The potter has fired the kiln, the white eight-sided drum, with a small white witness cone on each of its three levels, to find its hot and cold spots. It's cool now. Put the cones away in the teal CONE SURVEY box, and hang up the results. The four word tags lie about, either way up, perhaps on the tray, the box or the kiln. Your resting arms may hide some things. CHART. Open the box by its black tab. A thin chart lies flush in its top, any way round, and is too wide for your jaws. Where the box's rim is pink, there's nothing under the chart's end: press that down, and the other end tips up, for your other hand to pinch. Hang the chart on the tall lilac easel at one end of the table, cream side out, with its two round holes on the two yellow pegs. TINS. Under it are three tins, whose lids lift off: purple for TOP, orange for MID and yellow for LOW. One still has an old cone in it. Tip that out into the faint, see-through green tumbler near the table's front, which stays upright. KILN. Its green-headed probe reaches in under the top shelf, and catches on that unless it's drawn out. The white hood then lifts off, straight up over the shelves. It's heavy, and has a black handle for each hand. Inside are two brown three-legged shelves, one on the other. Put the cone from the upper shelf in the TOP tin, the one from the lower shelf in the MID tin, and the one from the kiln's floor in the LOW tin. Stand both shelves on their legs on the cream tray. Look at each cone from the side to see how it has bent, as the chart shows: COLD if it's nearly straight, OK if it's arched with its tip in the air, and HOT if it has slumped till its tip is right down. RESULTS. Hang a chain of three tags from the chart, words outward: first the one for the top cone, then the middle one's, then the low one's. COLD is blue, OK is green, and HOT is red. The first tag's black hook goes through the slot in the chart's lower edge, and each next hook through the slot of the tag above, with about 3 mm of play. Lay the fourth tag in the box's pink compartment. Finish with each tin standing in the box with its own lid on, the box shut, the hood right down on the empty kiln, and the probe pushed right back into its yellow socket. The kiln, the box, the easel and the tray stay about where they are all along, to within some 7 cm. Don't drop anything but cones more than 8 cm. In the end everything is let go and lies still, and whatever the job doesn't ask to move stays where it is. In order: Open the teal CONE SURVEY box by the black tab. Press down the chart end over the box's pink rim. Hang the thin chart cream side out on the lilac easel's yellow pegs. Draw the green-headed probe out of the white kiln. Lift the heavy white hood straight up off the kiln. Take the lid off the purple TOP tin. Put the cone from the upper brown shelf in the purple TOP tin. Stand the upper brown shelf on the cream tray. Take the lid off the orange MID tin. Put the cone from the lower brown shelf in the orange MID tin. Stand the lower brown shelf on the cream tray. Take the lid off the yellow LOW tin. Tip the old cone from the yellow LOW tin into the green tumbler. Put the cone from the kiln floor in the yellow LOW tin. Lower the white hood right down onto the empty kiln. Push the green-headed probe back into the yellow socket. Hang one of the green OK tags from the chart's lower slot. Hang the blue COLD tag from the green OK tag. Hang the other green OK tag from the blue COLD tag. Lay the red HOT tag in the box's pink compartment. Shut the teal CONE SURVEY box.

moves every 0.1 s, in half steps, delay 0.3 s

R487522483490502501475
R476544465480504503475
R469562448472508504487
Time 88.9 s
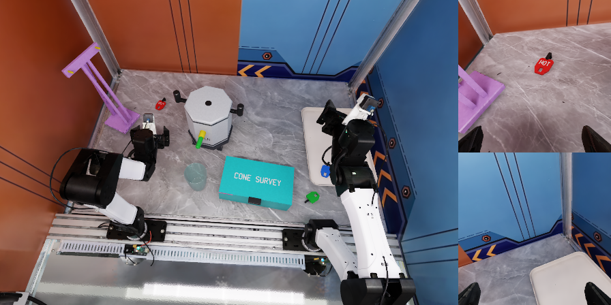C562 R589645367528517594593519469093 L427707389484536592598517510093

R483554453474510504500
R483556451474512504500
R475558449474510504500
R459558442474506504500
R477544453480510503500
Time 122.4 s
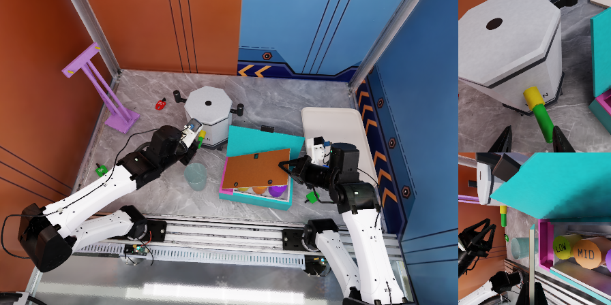C562 R542670334429552548554584488003 L472679362544550574574528438039

R448442529486480529498 L509430510556540491500
R446442533484478529498 L504430506558540491500
R452444531487480525498 L502434502554534491500
R448450537487478525498 L500430496556536493500
R444456537483476525498 L499428488558536495500
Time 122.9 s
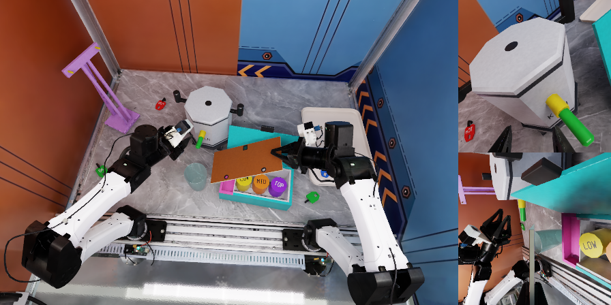C562 R533661342417546532542589483003 L467677365557533575564540434039

R446460537483478525498 L497432486556534495500
R444466541483476525498 L495434478556536497500
R442466539481476525498 L494434472556538497500
R444466539483476525498 L492438470554534499500
R442472543481476523498 L494440460554536501500
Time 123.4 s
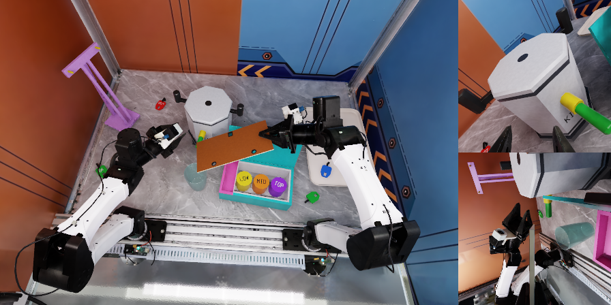C562 R524656351409538518534592479003 L462674366566517573558551436039

R442476543481476523498 L493442454554536503500
R444478543481476521498 L491446454550534505500
R454484533483480517498 L489446445551536509500
R465488522487484515498 L490448440551536513500
R473488514489486513498 L490454438547534515500
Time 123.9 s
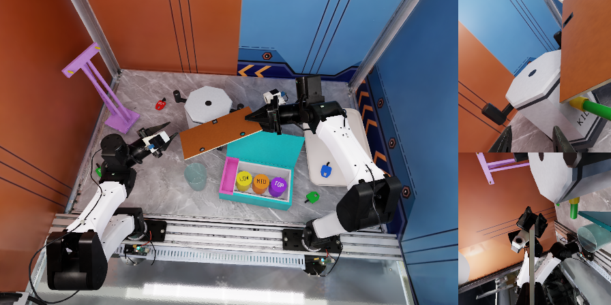C562 R513652363404527502525593474003 L456668362575500566551564443039

R482490503492490508498 L503466452535528512500
R490492499492492506498 L503472456529524514500
R493496490494496504498 L500478462525520515500
R495496490494496502498 L494482466523514513500
R495500490494496502498 L496484470519514513500
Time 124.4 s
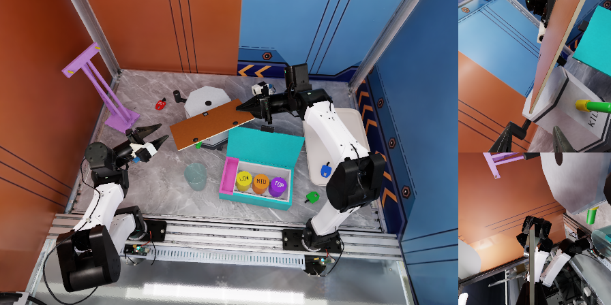C562 R509650368402521495522593472003 L453660354584490553539580455039

R495500490494496500498 L496488472517514511500
R497502490494496500498 L497490478515512511500
R498502494494498500498 L493494484519512515500
R500504498 L491496485527514522500
R500504500 L493496488521512519500
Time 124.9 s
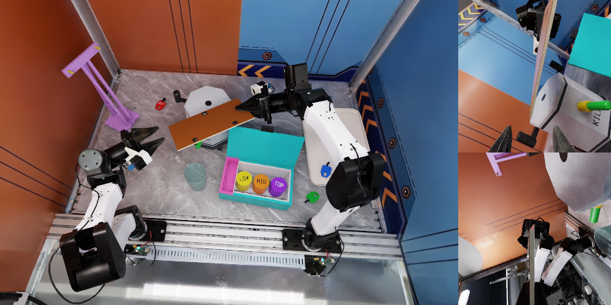C562 R508650367402520494521593471003 L451658351587489548532587462039

R500504500 L497494488517510515500
R500504500 L503486488513506509500
L502484492510504507500
L500488498504502504500
L498490500
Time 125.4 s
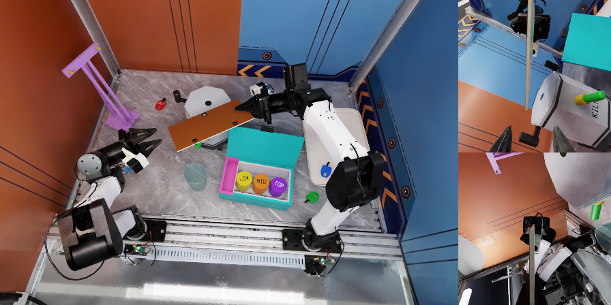C562 R508650367402520493521593470003 L450659350590492543524592468039

L498492502
L498494502
hold
hold
hold
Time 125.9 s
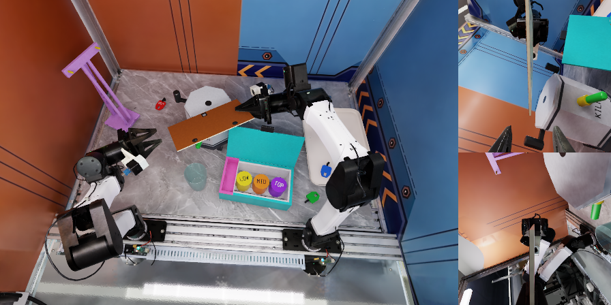C562 R508650367402520493521593470003 L450658349590492542522593470039

hold
L513508521496494500500
L528512538492488498500
L526514537492488498500
L524520541490486499500
L521522543490486499500
L528506532496490500500
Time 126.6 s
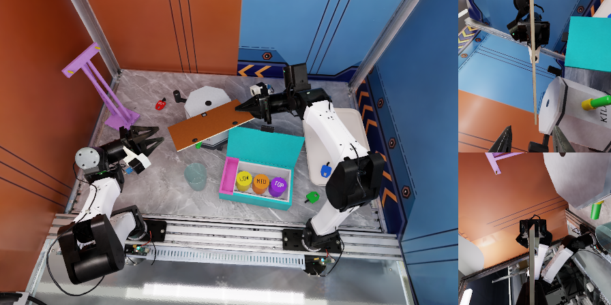C562 R508650367402520493521593470003 L455654349591491540520594474039

L519498521502492502500
L515498517504492502500
L515498515504496502500
L521496511
L519492509506500502500
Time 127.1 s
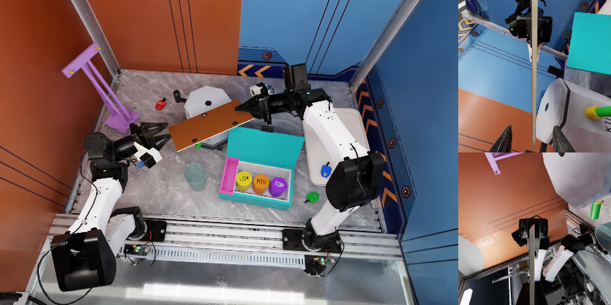C562 R508650367402520493521593469003 L459657354589493545523592469039

L512494507506498502500
L512494507506500502500
L516494507506500502500
L516494505506502502500
L512494503506500502500
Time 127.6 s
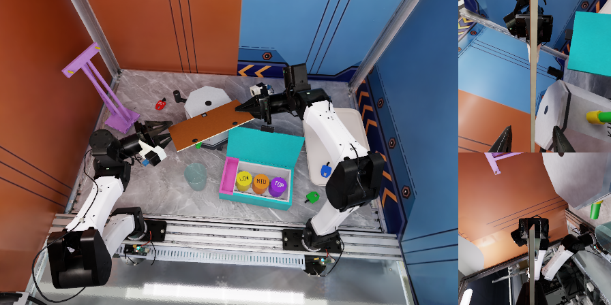C562 R508650367402520493521593469003 L462657355589493544523592468039

L504494504506498502500
L504492500508498502500
L504490500508500502500
L504490498508500502500
L504490498508500502500
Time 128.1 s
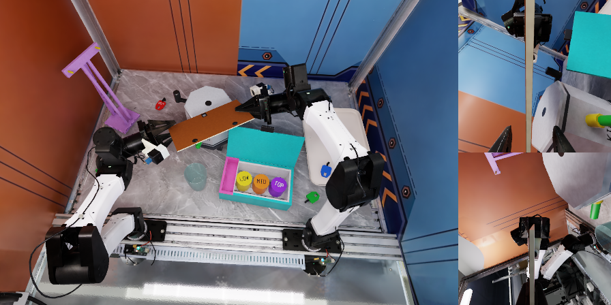C562 R508650367402520493521593469003 L463657356590494544523591466039

L502494498506500502500
L502496498
L500496500
hold
hold
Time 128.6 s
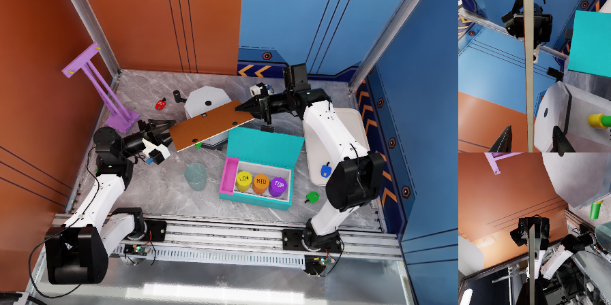C562 R508650367402520493521593469003 L464657356590494544522592469039

hold
hold
L500500500500500500492
L500500500500500500492
L500500500500500500484
L500500500500500500484
